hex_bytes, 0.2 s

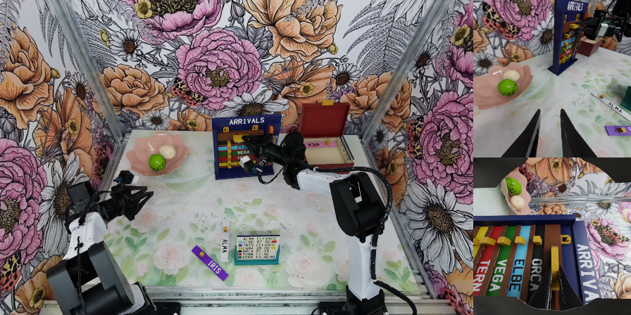R 45 662 649, -84 0 54, 0 -100 -1, 10. L -273 710 455, 62 35 71, 75 0 -66, 26. Camera 887, 1 76 65, 100 -2 0

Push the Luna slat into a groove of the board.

7FF7E27FD808805808FFF800800800800800800B68
